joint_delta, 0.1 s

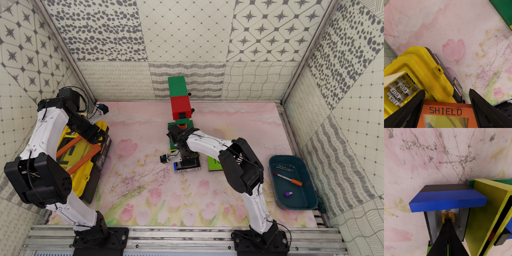R joints 44 122 91 -52 3 -57, 317 -11 37, 12 5 -99, 98 18 13, 2. L joints 13 98 94 -73 6 46, 354 369 196, 25 -8 -97, -55 -83 -7, 79. Camera -120 -50 883, 60 2 -80, 2 -100 0

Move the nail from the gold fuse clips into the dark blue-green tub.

R504483523459502504498 L531513515472522530499
